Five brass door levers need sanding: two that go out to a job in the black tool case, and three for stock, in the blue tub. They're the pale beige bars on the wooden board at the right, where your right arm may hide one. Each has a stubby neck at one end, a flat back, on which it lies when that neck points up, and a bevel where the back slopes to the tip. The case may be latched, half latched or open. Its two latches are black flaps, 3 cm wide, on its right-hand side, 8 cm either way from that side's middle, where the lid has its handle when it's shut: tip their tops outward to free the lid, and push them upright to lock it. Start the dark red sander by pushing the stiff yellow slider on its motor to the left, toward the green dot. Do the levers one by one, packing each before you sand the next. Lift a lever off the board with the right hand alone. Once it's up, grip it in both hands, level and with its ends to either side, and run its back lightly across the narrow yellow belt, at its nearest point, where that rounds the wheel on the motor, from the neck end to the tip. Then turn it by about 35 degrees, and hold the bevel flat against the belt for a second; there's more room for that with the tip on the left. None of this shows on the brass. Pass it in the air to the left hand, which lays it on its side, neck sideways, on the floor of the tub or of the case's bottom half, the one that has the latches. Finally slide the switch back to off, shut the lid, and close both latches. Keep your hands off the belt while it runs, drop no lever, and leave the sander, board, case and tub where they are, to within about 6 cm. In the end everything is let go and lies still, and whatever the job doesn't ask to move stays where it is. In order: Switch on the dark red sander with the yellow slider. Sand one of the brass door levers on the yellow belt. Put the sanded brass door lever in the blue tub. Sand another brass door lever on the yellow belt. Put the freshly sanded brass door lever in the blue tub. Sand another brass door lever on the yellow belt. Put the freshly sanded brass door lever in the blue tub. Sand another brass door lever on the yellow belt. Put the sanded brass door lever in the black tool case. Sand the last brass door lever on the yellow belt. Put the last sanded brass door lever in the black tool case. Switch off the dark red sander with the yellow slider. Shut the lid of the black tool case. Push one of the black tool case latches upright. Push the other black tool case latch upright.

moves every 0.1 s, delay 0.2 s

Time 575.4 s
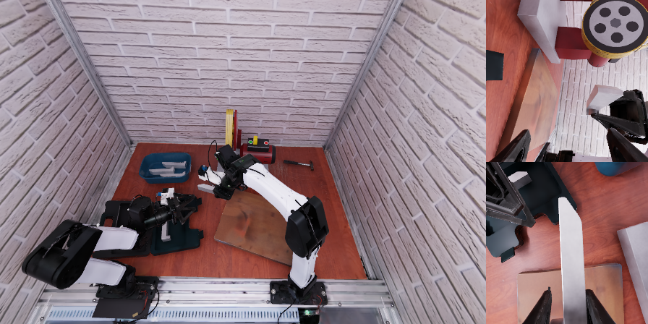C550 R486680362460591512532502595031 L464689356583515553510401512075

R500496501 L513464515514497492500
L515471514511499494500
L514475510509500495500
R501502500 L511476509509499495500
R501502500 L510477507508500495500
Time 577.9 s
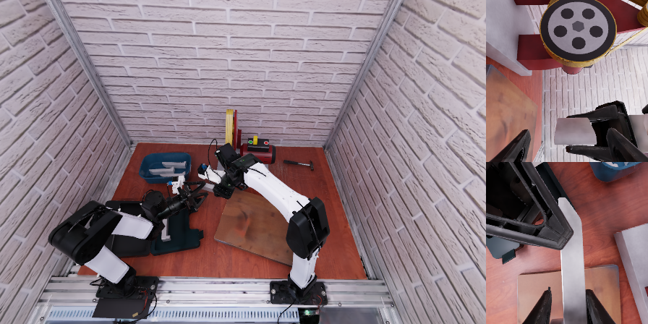C550 R486678362459590513532501595031 L475678365582498557500400497076

hold
hold
hold
hold
hold
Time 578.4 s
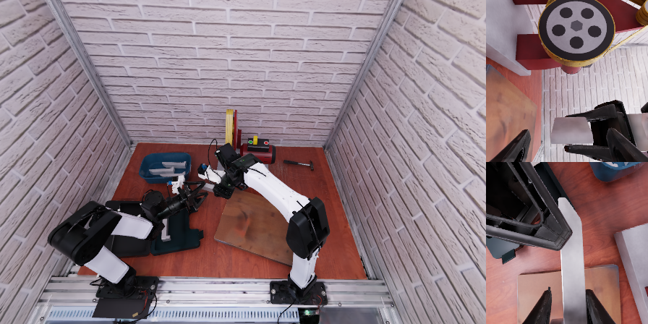C550 R486678363459590513532501595031 L475677365582498557499400497076

hold
hold
hold
hold
hold
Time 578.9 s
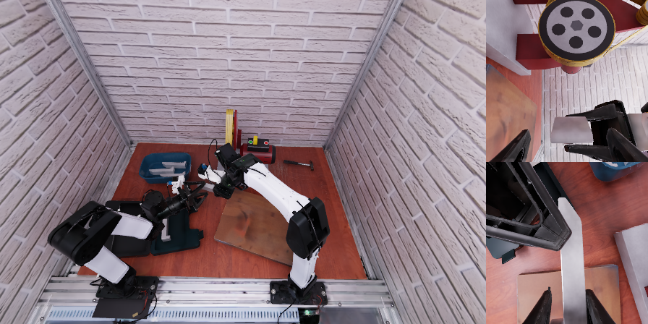C550 R486678363459590513532501595031 L475677365582498557499400497076

hold
hold
hold
hold
hold
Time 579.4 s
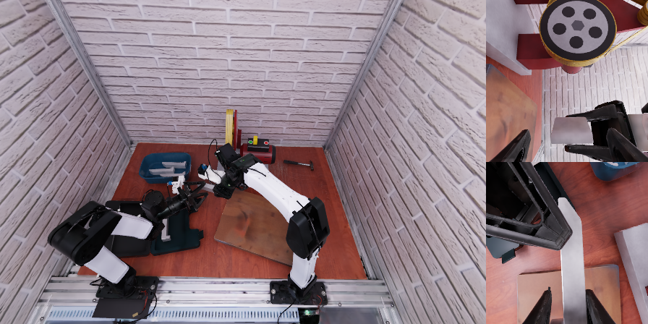C550 R486678362459590513532501595030 L475678365582498557500400497076

hold
hold
hold
hold
hold
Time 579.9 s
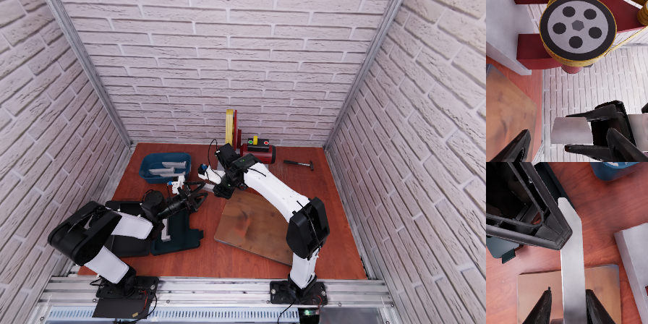C550 R486678362459590513532501595031 L475678365582498557500400497076

hold
hold
hold
hold
hold
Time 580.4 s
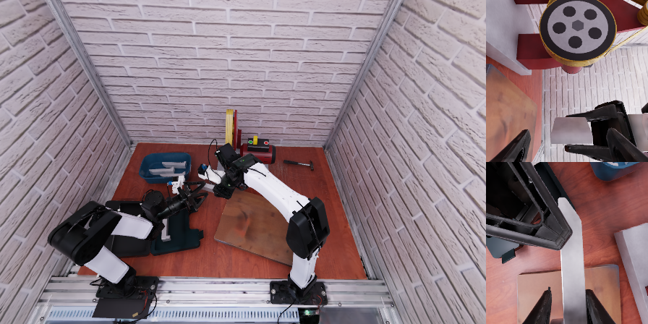C550 R486678362459590513532501595031 L475678365582498557500400497076

hold
hold
hold
hold
hold
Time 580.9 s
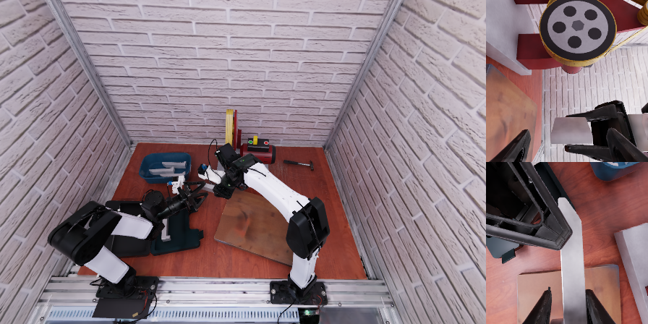C550 R486678362459590513532501595031 L475678365582498557500400497076

hold
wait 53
L499499502500496500478
L498498504500492500478
L498499504500492500460
L497502504500494500460
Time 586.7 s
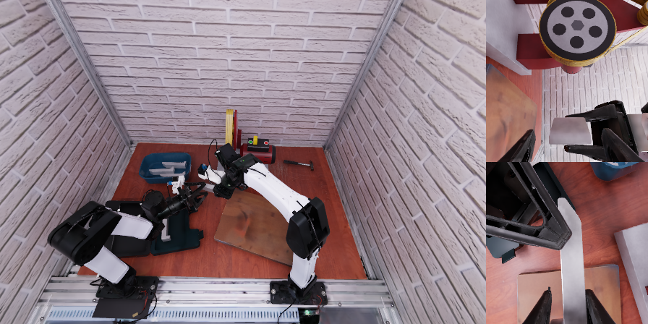C550 R486678362459590513532501595030 L475677365582498558499400497060

L497506503499496501460
L498500502501497500475
L498500503501497500475
L498500503501497500475
L498500503
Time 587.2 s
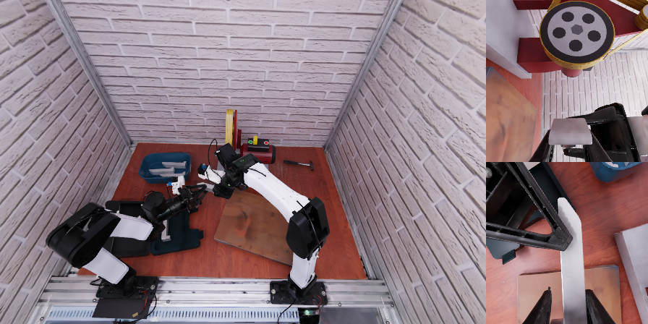C550 R486678362458590513532501595030 L475677365580498560500400498027

L498500503
L498500503
L498500503
R501500500500500500540 L498500503
R501500500500500500540 L498500502
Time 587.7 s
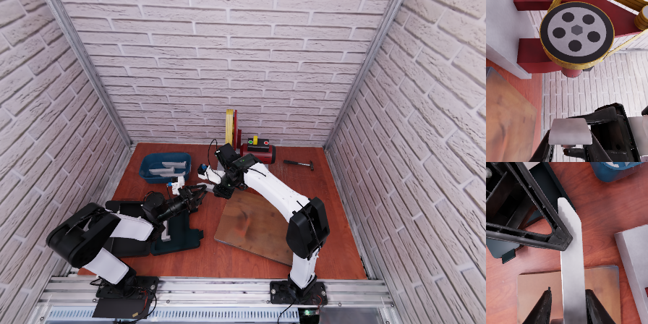C550 R486678362458590513531501595030 L475677365579498561500400497027

R500500500500500500535 L499499501
L502496497
L503494496501504499490
L503494496501504499490
L504494496501503499490
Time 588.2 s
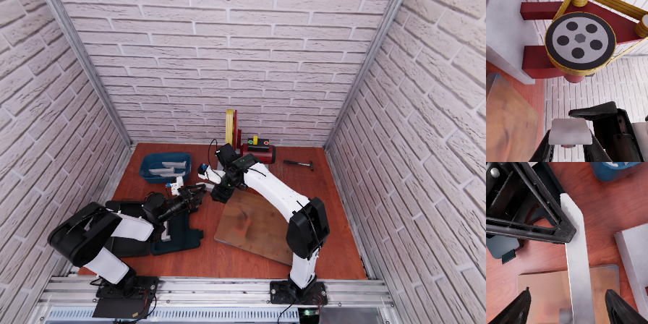C550 R486678363459590513532501595071 L474679367576500565501400498027

L503494497501503499490
L502494498
L501494499
R501501499503500499500 L501494498501504498490
R502501499507500499500 L502495497501507498490
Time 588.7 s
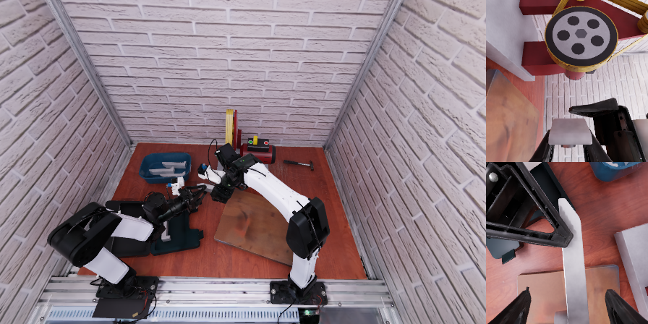C550 R486678363459590513532501595071 L474679366578500562501400498027

R503500498514500498500 L501496498501506499490
R502494497521499498500 L501496500501504499490
R499488500527498499500 L502496501501502499490
R498485504530498500500 L501496502
R499486508530499500500 L500496504
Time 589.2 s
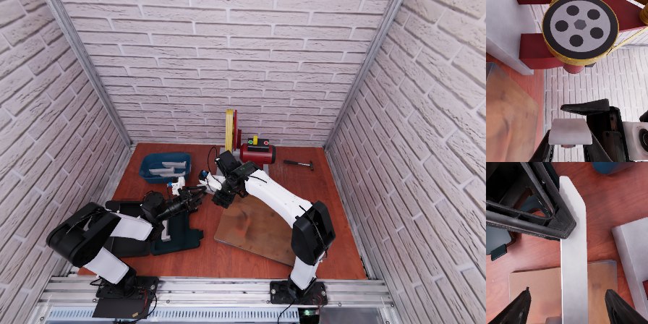C550 R488681360463590522531490594071 L475678364582499557501400498027

R499487509531499499500 L500496504
R499486510531498499500 L500496504
R498485509531498499500 L500498503
R498483510531499499500 L500500502
R497482509531499498500
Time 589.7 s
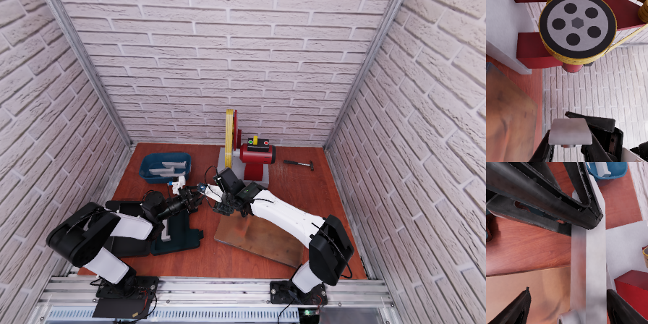C550 R489681359465581547526460588071 L475677364582498557500400497027

R496482509531500497500
R496482509531501496500
R497482509531501496500
R497481507530501496500
R496480505530501496500
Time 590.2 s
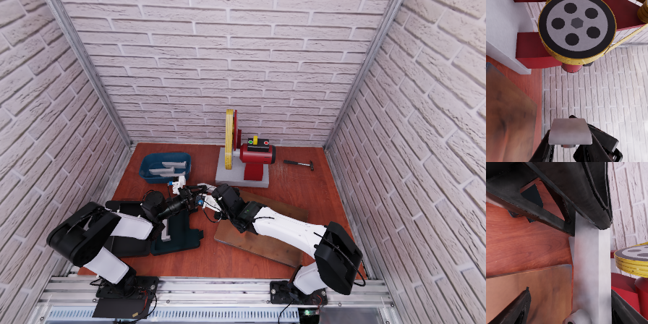C550 R489681359469565569518432571071 L475677364582498557500400497027

R495479503530500496500
R495480503530500496500
R496481503529501496500
R497483504529502496500
R498484504529502496500
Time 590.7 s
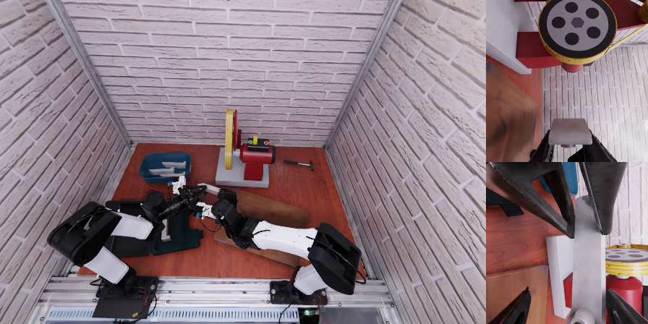C550 R488679359473543586508412547071 L475677364582498557500400497027

R499484503529502496500
R499483502529501497500
R498482500526501498483
R498482498522501499483
R498483496515500501490
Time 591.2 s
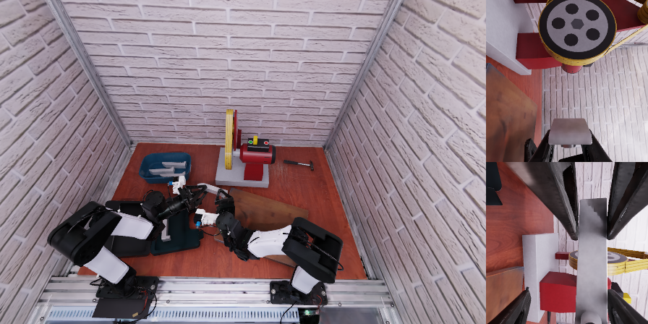C550 R488680360476518595498402518068 L475678365582498557500400497027

R499487496510499501500 L499498499
R501487497506500503500
R501491498504500503500
R501496498
R501498498
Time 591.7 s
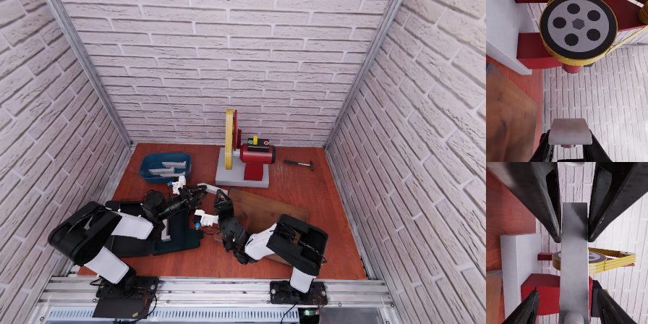C550 R487676360476505597496400504055 L475678365582498557500400497027

R500499498
hold
hold
hold
hold
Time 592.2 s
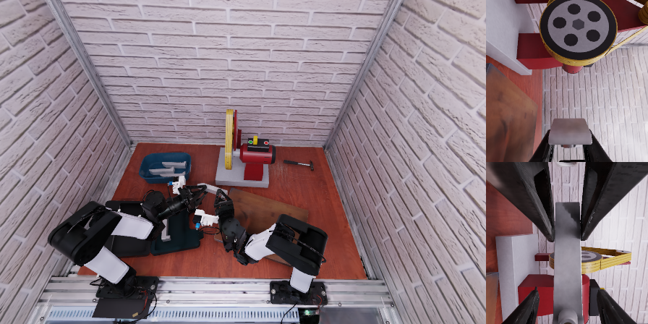C550 R487675359475502597498400501055 L475678365582498557500400497027

hold
hold
hold
hold
hold
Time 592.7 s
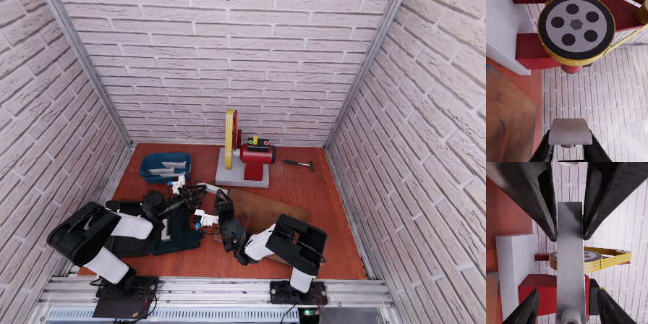C550 R487675359476502597498400501055 L475677365582498557500400497027

hold
hold
hold
hold
hold
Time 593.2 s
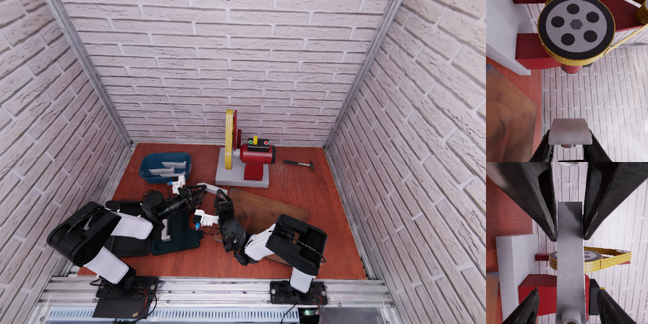C550 R487675359476502597498400501055 L475677365582498557500400497027

hold
hold
hold
hold
hold
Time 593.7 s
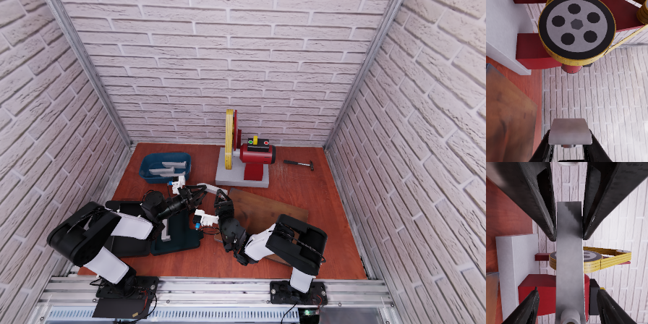C550 R487675359476502597498400501055 L475677365582498557500400497027

hold
hold
hold
hold
hold
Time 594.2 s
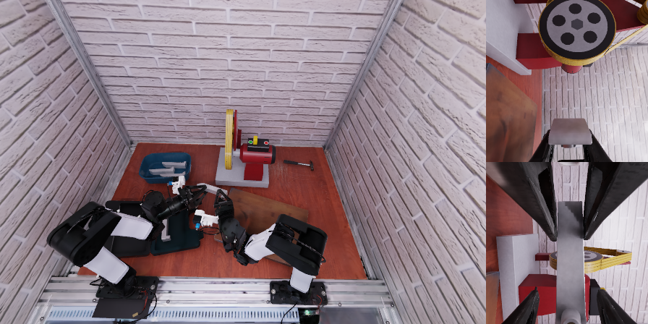C550 R487675359476502597498400502055 L475677364582498557500400497027

hold
hold
hold
hold
hold
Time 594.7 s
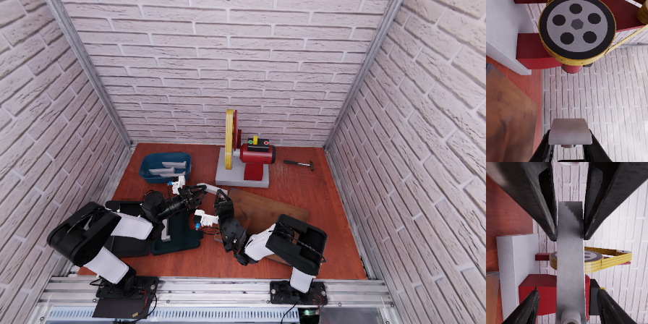C550 R487675359476502597498400502055 L475677364582498557500400497027

hold
hold
hold
hold
hold
